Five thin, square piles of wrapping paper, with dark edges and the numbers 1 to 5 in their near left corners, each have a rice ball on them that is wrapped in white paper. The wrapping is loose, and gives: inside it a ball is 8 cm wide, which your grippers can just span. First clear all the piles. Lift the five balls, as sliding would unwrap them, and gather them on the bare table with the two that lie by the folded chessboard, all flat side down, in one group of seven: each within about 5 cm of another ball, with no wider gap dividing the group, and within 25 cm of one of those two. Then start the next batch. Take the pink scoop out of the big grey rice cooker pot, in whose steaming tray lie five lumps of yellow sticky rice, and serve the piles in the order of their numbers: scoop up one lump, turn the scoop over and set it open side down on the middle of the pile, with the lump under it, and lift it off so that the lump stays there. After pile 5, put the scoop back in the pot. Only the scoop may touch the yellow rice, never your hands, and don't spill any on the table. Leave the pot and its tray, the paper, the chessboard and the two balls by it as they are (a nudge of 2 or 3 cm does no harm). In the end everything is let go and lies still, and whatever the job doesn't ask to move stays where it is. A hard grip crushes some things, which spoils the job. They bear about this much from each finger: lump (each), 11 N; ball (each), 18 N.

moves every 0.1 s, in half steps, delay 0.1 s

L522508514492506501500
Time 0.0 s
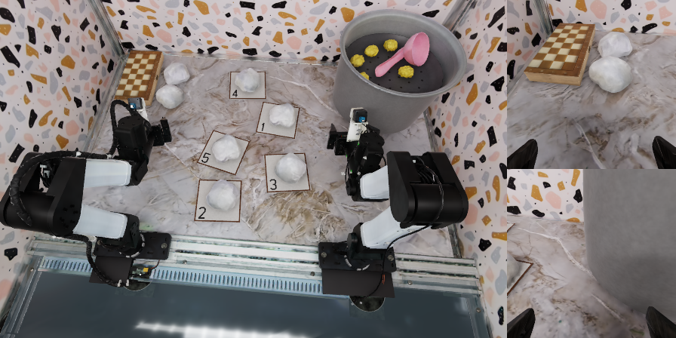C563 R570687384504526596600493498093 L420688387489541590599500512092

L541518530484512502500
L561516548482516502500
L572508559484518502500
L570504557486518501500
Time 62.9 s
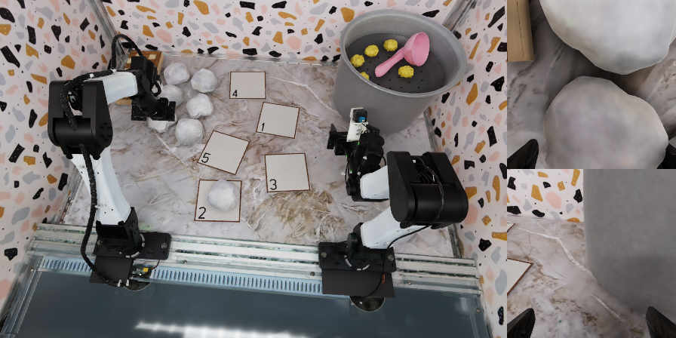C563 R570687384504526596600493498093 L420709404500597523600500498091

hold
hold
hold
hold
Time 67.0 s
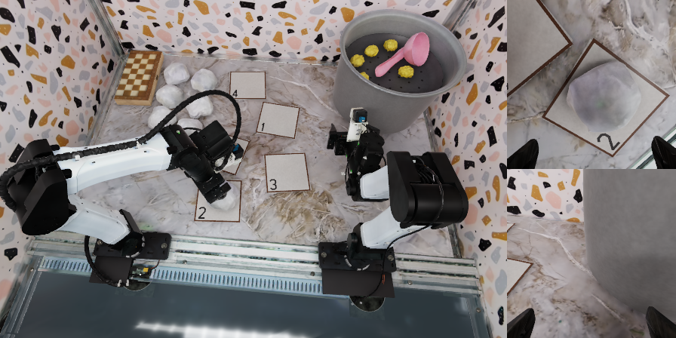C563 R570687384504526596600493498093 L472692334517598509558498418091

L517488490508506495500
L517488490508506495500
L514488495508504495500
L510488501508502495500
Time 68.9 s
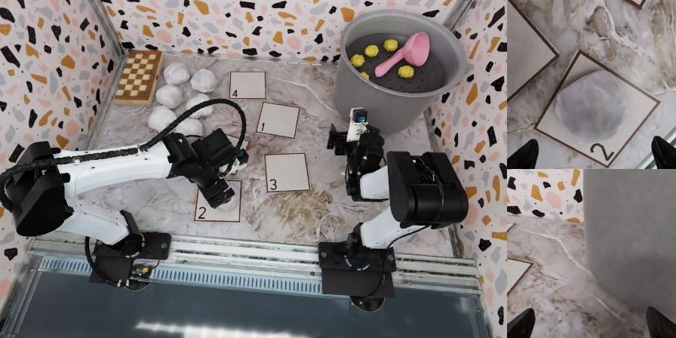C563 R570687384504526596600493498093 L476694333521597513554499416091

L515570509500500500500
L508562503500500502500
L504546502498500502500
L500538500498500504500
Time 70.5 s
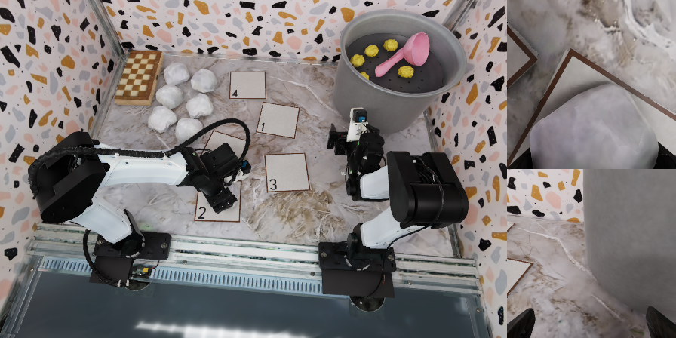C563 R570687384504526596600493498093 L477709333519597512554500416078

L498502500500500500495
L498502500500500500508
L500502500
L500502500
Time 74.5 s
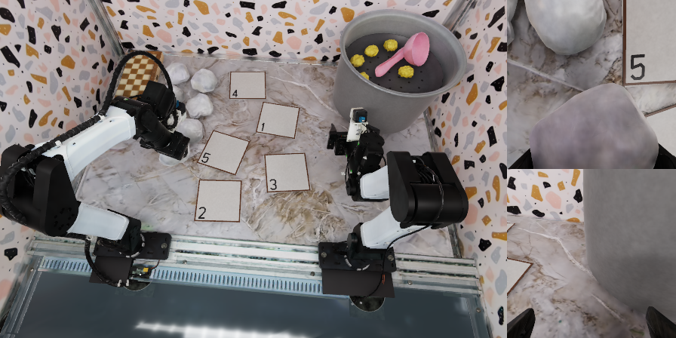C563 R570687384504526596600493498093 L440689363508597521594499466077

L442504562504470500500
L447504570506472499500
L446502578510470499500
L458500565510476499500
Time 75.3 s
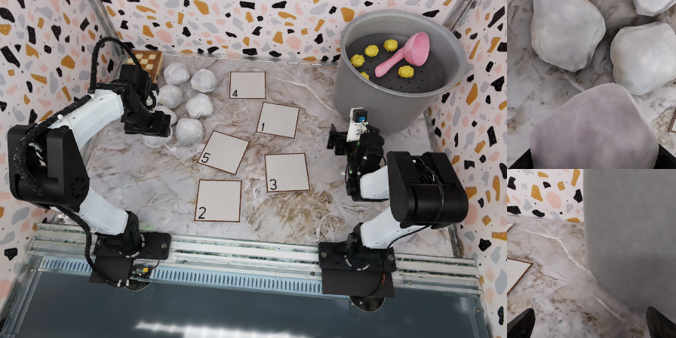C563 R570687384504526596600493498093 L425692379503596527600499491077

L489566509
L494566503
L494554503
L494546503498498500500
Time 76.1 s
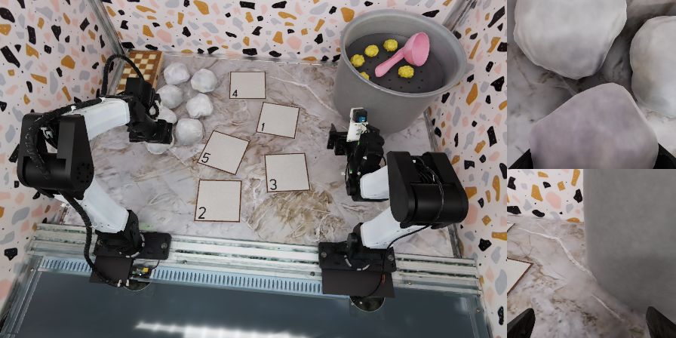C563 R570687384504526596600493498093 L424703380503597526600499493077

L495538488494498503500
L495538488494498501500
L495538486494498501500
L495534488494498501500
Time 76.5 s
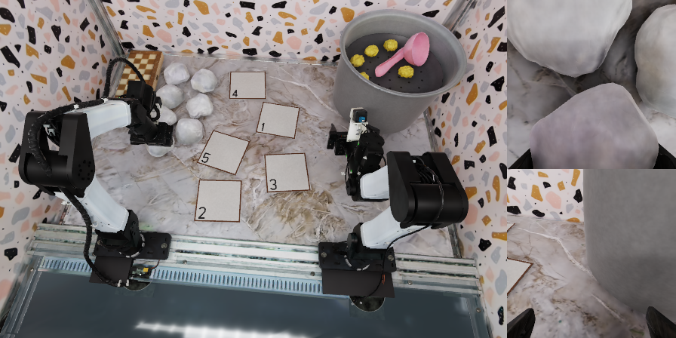C563 R570687384504526596600493498093 L424706379503597525600499493077

L495528490
L495522494496498500515
L495522492496498502515
L495522492496498500509
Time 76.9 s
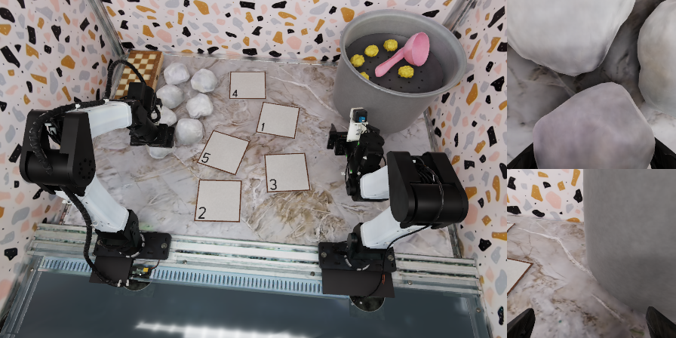C563 R570687384504526596600493498093 L424707379503597525600499493086

L495524486492498501500
L494522483490498501500
L496516484492498501500
L497508488
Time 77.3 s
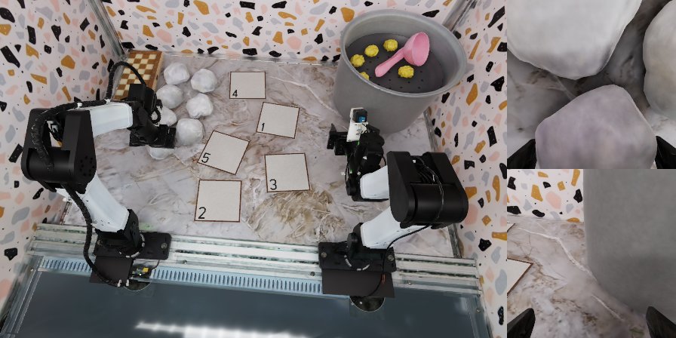C563 R570687384504526596600493498093 L424709379502597524600499493091

L497504492
L497502494
L500500496
L500500496
hold
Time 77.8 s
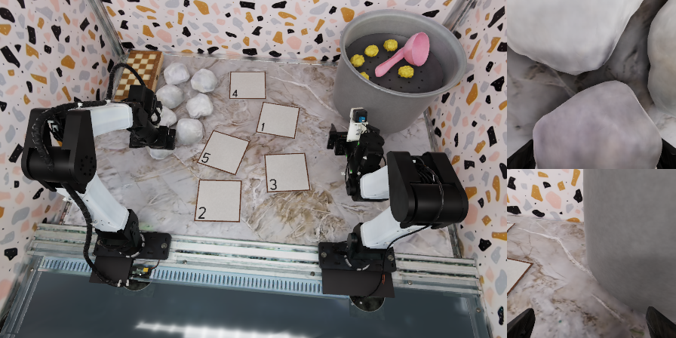C563 R570687384504526596600493498093 L423710378502597523600499494091

hold
hold
L498472480492500501500
L498446460484500502500
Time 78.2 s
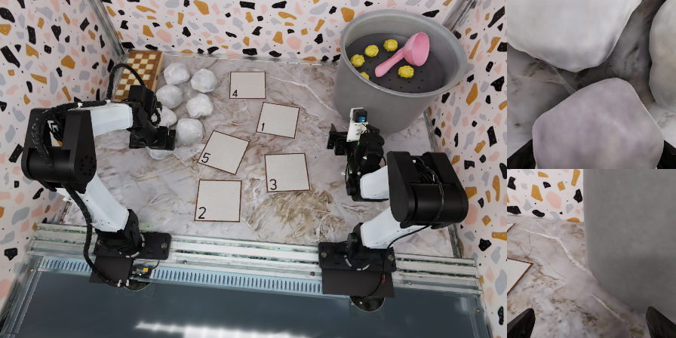C563 R570687384504526596600493498093 L423710377502598522600499494091

L497406466486500501500
L496372482496498500500
L489368471504492502500
L478380442504488502500
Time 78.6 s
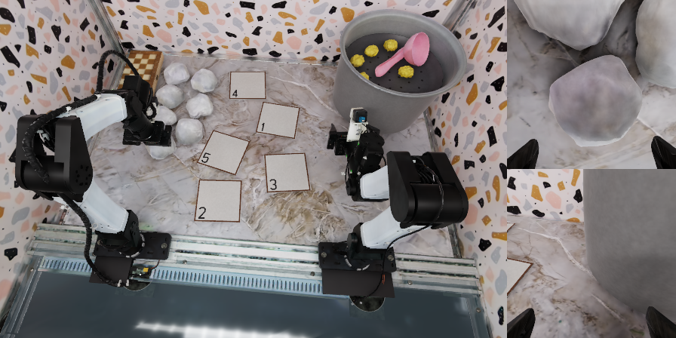C563 R570687384504526596600493498093 L423698374501598517600499495091

L469414415500484500500
L466438409496484500500
L468458409494484501500
L478478424492490501500
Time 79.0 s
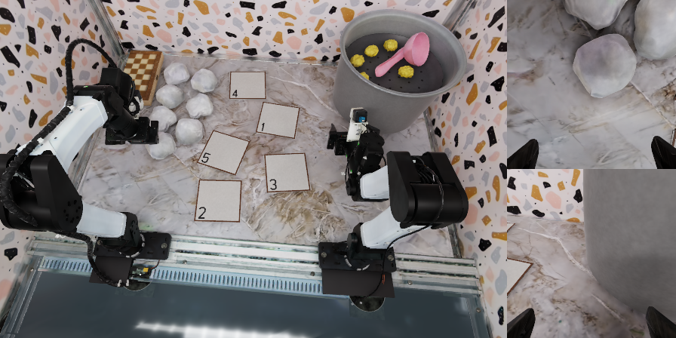C563 R570687384504526596600493498093 L418683364500598520600500503091

L478478424492490501500
L478476428496490500500
L478474428496490500500
L481474436498492500500
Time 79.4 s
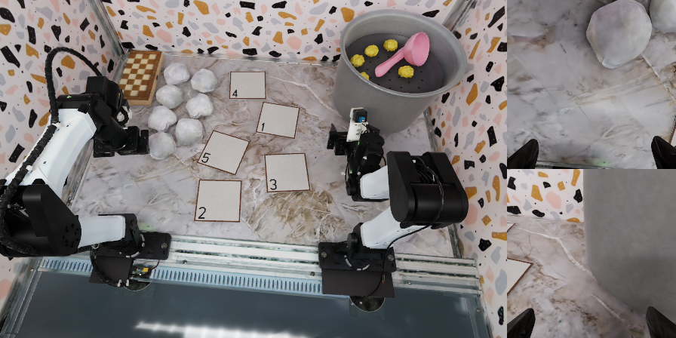C563 R570687384504526596600493498093 L414680353498598517600500509091

L489484453
L479476452504490500500
L466462447512484501500
L474464458512488501500
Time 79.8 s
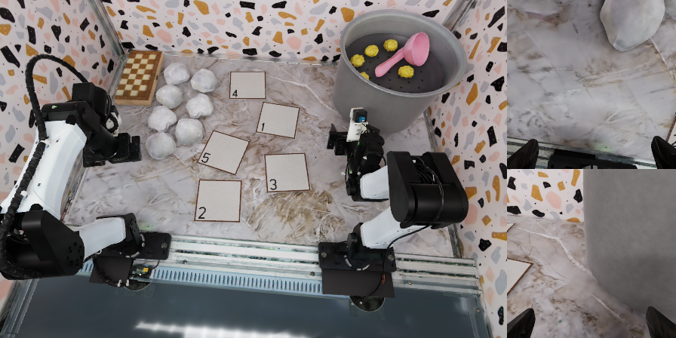C563 R570687384504526596600493498093 L411676346497598518599500517091

L491478473508498501500
L505494489
L506498499500506498500
L504498502500506500500
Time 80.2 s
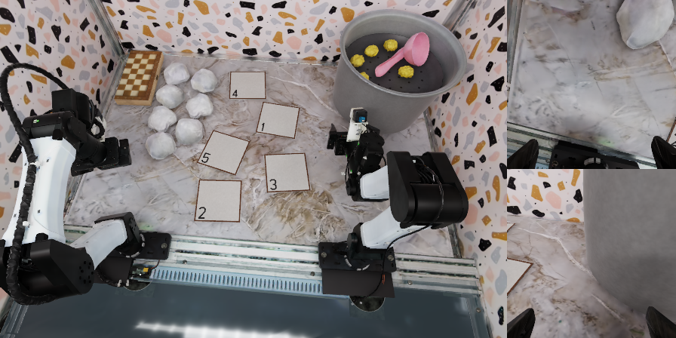C563 R570687384504526596600493498093 L407672341495597523597500523091

L504496502502506500500
L504496502
L504496504
L504498502
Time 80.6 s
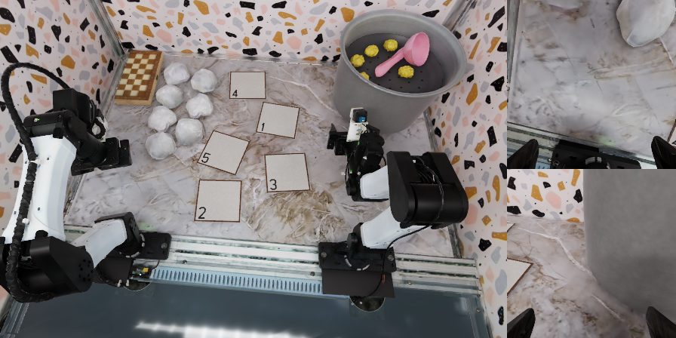C563 R570687384504526596600493498093 L407673341495597522598500521091

L502498502
hold
hold
R509520493486508501493
R516542484470518503493
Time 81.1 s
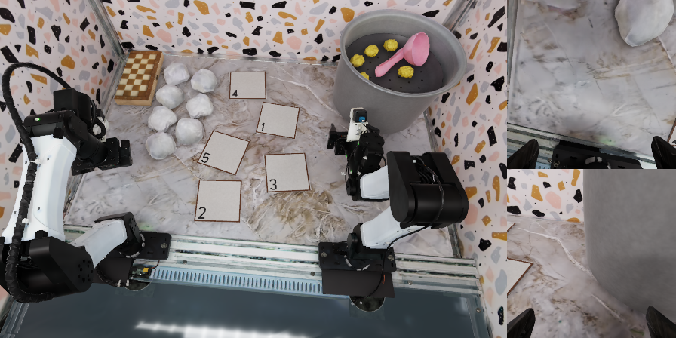C563 R570688384504527596600493498092 L408673341495597522598500520091

R517524486470520503489
R514498495478520502492
R510476499486520503489
R510474499486520503493
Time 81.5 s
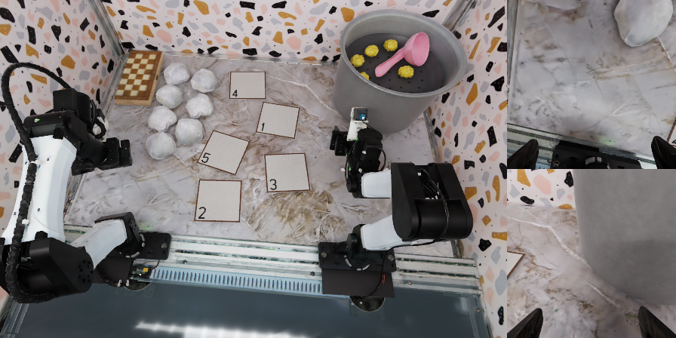C563 R572688383510536593599493492078 L408673341495597522598500520091

R510476497484520504489
R510474495484520502492
R509470493484520502489
R509468491484522502493
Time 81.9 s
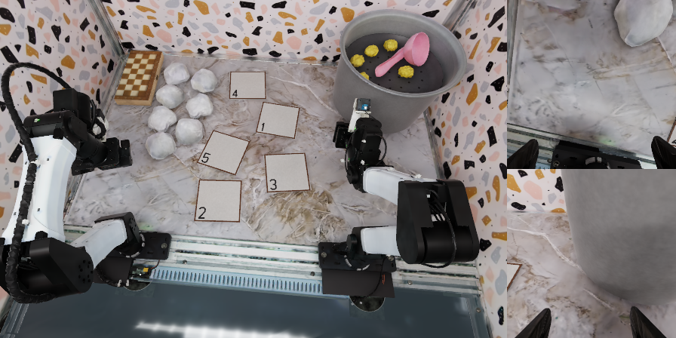C563 R572682384516539591599493485064 L408673341495597522598500520091

R511464489486522503489
R513462487486522503493
R514460484486522503489
R512456485486522501492
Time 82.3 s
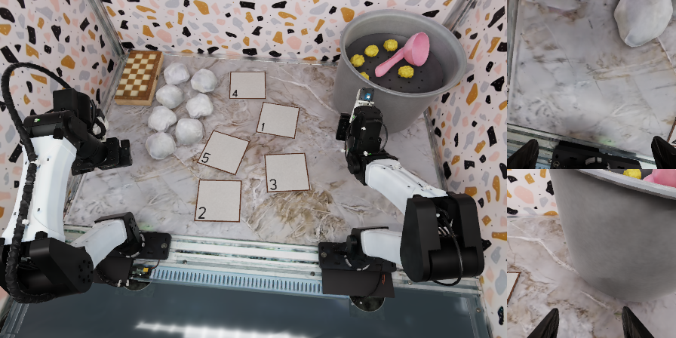C563 R573675384523543587597494478051 L408673341495597522598500520091

R511452485484522502489
R512452485484522502493
R515452486484524504500
R517452486484524504500
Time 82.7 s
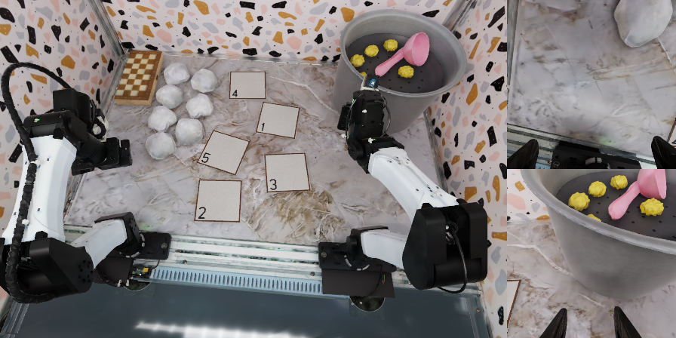C563 R573667384529548583595494470039 L408673342495597522598500520091

R517452492484524504500
R518454500484522504500
R523464512482522504500
R526470517482522504500
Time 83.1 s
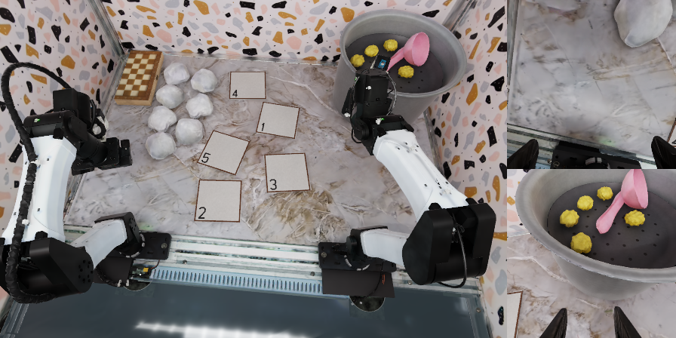C563 R575656386535551579592496462039 L408673342495597522598500520091

R535478527480524504500
R541484530481526506500
R550494533481528506500
R552502535480528504500
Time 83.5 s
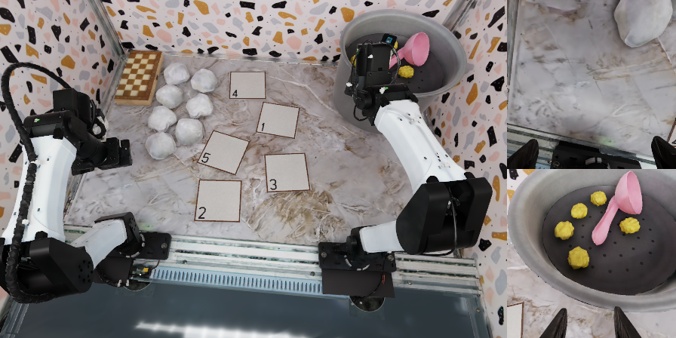C563 R578651393539557572589496455039 L408673342495597522598500520091

R550510537478528504500
R550514539478526504500
R550518537480526504500
R552522535480526504500
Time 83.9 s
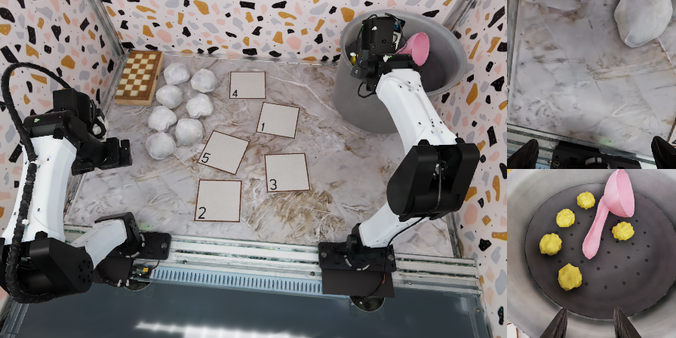C563 R584651402544564563584496446039 L408673342495597522598500520091

R550528533480526504500
R548530533480526502500
R545536530480526502500
R543540526480524502500
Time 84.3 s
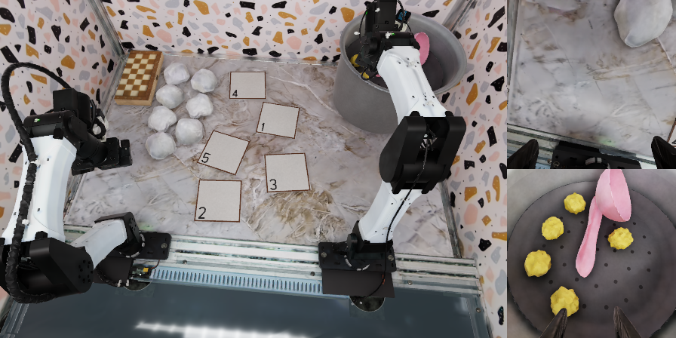C563 R590654411548569554578494438039 L408673342495597522598500520091

R541544524480524502500
R538546522482524500500
R529536509484520498500
R522536504486516497500
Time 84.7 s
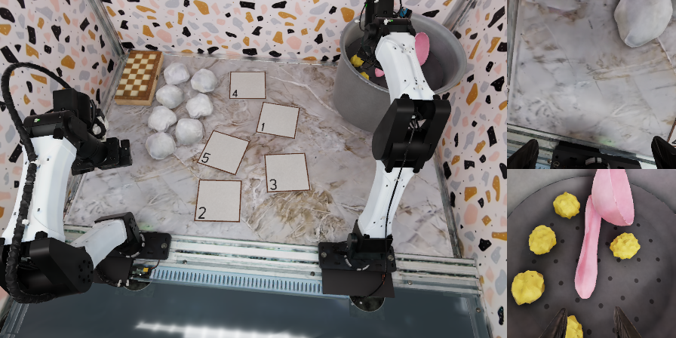C563 R594660418550573546573493432039 L408673342495597522598500520091

R520532502486516497500
R521528508490514497500
R520524502490512497500
R518526498489510495500
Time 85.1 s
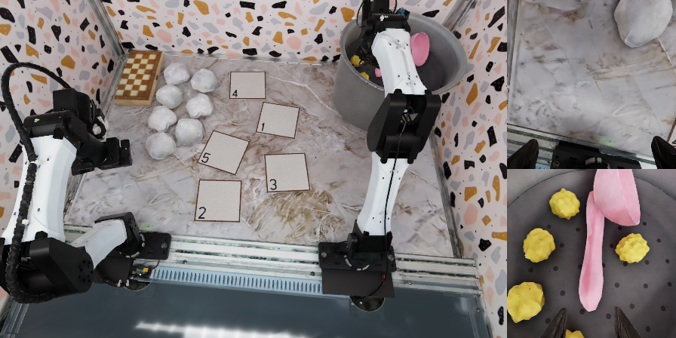C563 R595664422551575542570491429039 L408673342495597522598500520091

R518518498491510495500
R517516504495510494500
R517518504493508495500
R515520505493508495500
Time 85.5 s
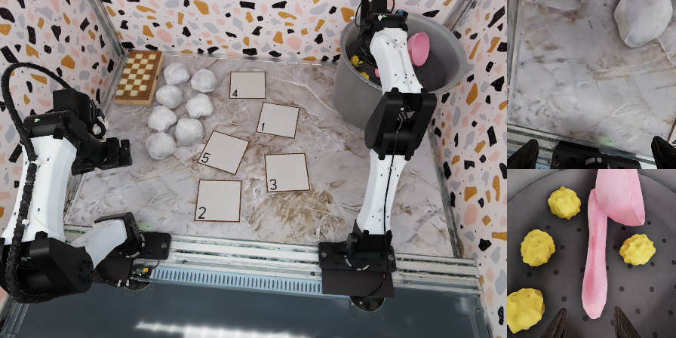C563 R596665424551576541569491428039 L408673342495597522598500520091

R515518505493506495500
R514516501493506495500
R514514495493506495500
R513510493493506495500
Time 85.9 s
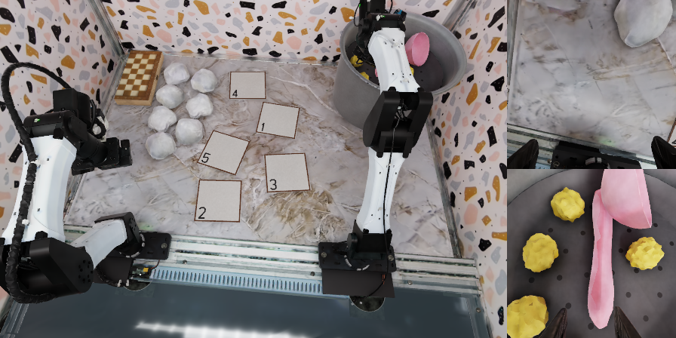C563 R596667426552575541569491428039 L408673342495597522598500520091

R513510491493506495500
R513510491493506495500
R513510491493506495500
R513510491494506497500
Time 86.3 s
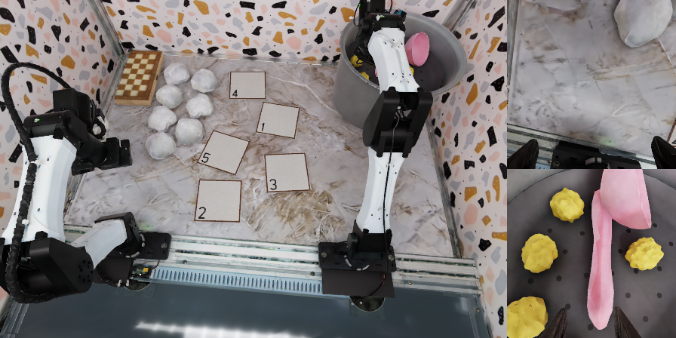C563 R596667426552575540569490428039 L408673342495597522598500520091

R509508493496504498500
R508504495
R504500498
hold
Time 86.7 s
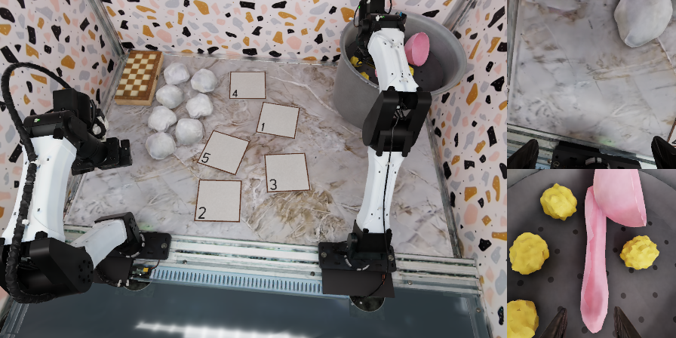C563 R597668425554576537567488427039 L408673342495597522598500520091

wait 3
R509508511504500500500
R522516522506500497500
R531528525
R533542523500500498500
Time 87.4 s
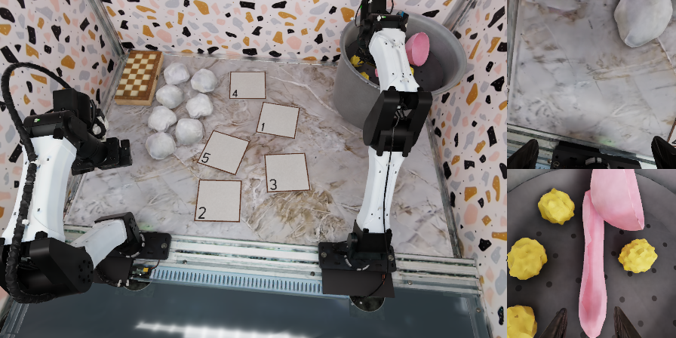C563 R599668426555575538566489426039 L408673342495597522598500520091

R524544518
R516538516
R509530513
R509524511
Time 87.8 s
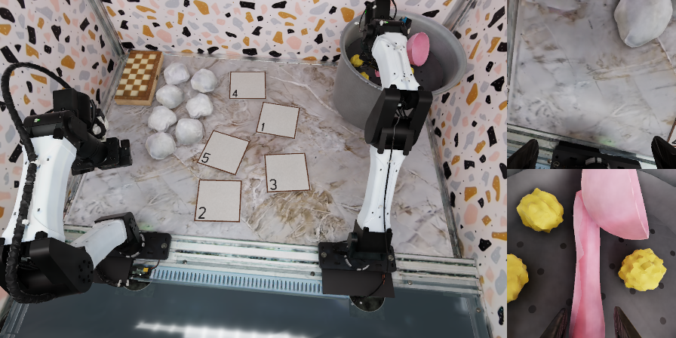C563 R604674428556575536565488425039 L408673342495597522598500520091

R505520510
R503514508
R499510506500496502494
R496510504498496502494
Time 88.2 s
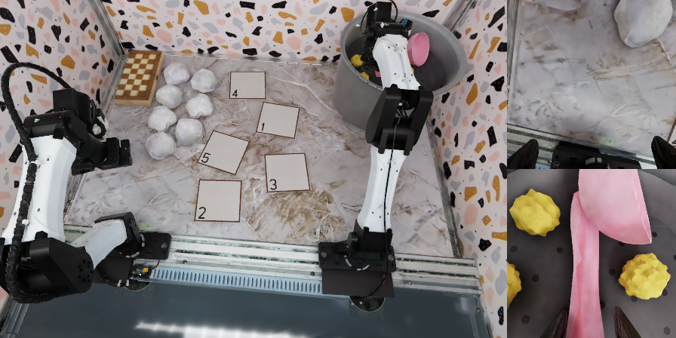C563 R605675428556574536565488425038 L408673342495597522598500520091

R496510502498496502492
R494510503498496502494
R494508503498496502486
R496508502498496502486
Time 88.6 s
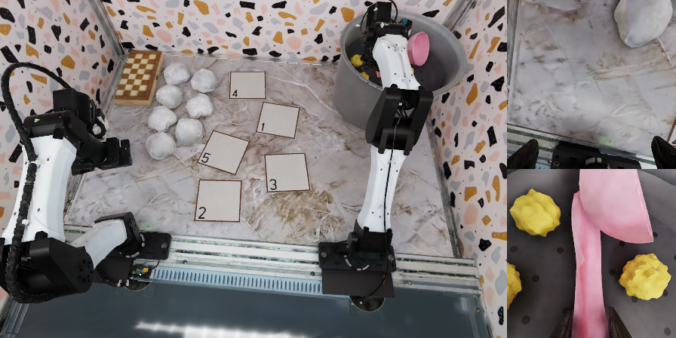C563 R605675428556574536565488425029 L408673342495597522598500520091

R496508502498496502486
R494508503498496502493
R494508503500496502493
R496492504506498499493
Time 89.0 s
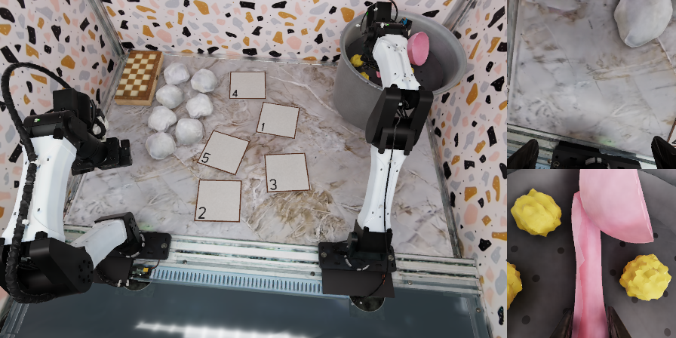C563 R605675428556574537565488425028 L408673342495597522598500520091

R497474506512500495490
R494460497512500495490
R489448487512500495490
R491448487510500497490
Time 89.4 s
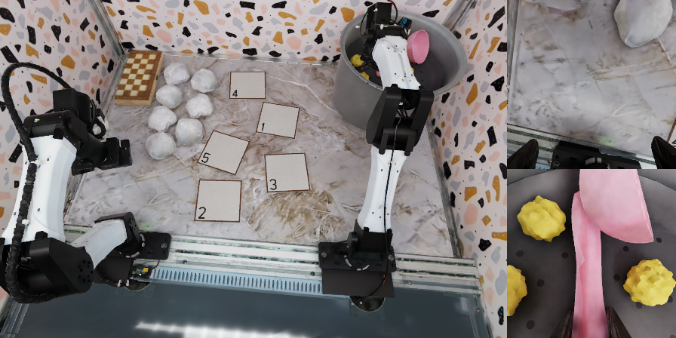C563 R606675430557572539566489425028 L408673342495597522598500520091

R495450486510500497490
R495450492510500497490
R495450492510500497490
R495450494510502497490
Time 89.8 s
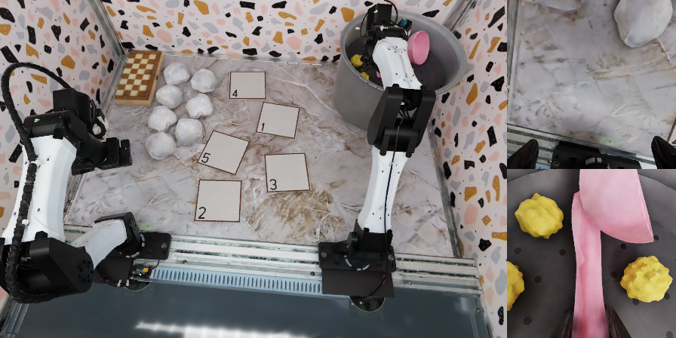C563 R606675429557572540566489425028 L408673342495597522598500520091

R495450494510502497490
R495452494510502497490
R495458494508500497490
R496474496
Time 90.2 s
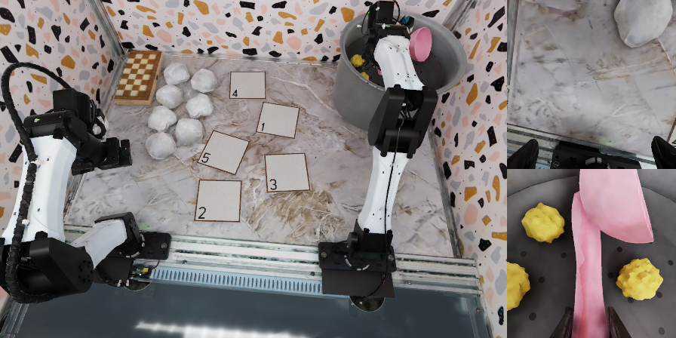C563 R605671428557571542566491425028 L408673342495597522598500520091

R498496498
R500512500
R502516500
R504514500
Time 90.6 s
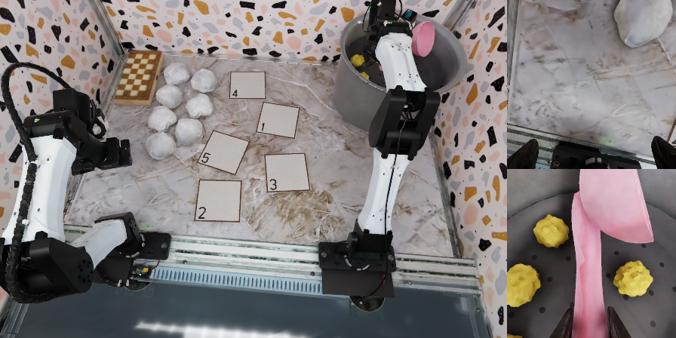C563 R605667428557569544566493425028 L408673342495597522598500520091

R504514500
R502512502
R502510502
R502508502
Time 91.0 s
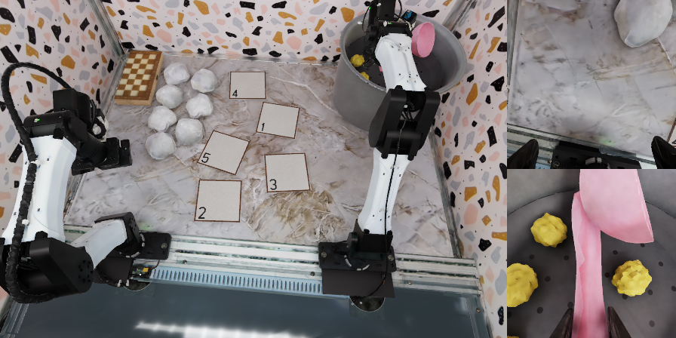C563 R605667428558569543566492425028 L408673342495597522598500520091

R502508504
R500508504
R492500501496490500490
R482492500494478501490
R470476485492464503490
R459456472492452505490
R454420459499444506490
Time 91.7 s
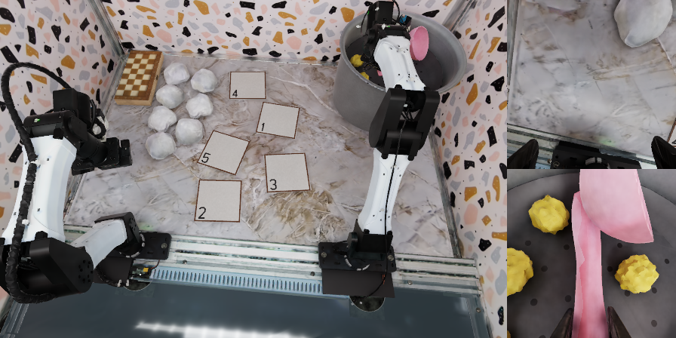C563 R603672426554573542572486432028 L408672342495597522598500520091

R453388455509442507490
R451386453511440507490
R450402449509438507490
R454424446507438505490
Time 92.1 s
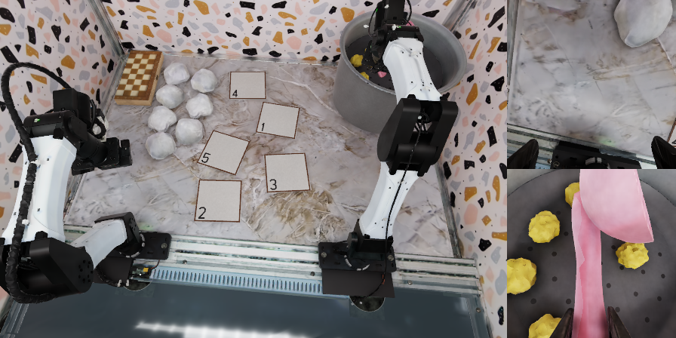C563 R595661417540575552587486453028 L408672342495597522598500520091

R456438442505438506490
R454440440507436505490
R449438439509436505490
R447440433509436505490
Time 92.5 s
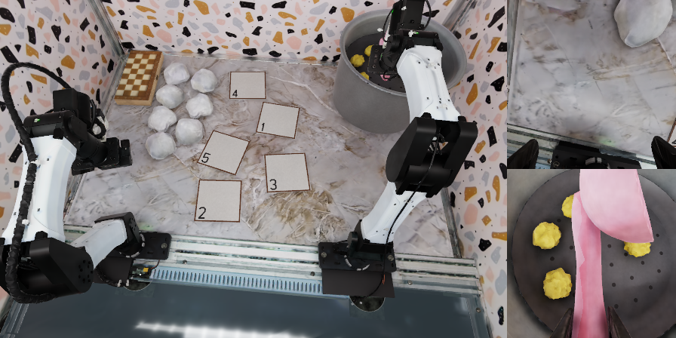C563 R590655407524577559597487478028 L408672342495597522598500520091

R444446429509436505490
R444456425509434505490
R444464423507434505490
R442470422509434505490
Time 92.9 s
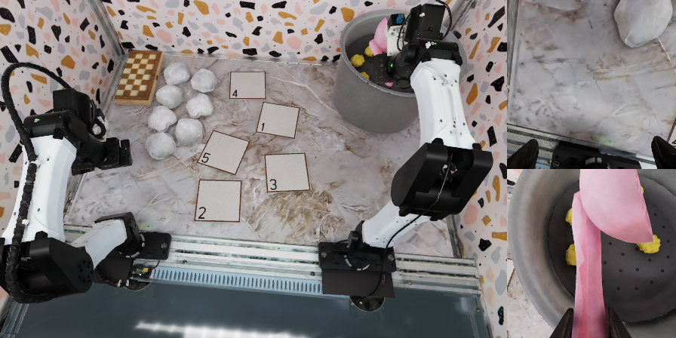C563 R585649397508576564599487504028 L408672342495597522598500520091

R440472422509434507490
R437476420509432507490
R440478422511432507490
R440486422513432507490
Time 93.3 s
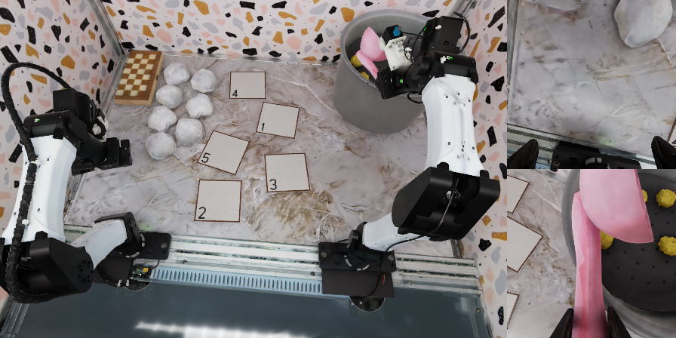C563 R580647386490576564595487530028 L408672342495597522598500520091

R439492420513432507490
R444498425513432507490
R448502429515430505490
R459520438515430505490
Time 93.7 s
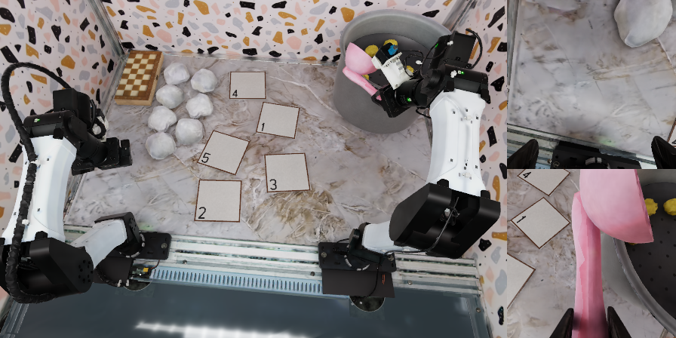C563 R575649375474575560583486554028 L408672342495597522598500520091

R470536443516430502490
R484548457514436503490
R493556469514442503490
R494554483513452507490
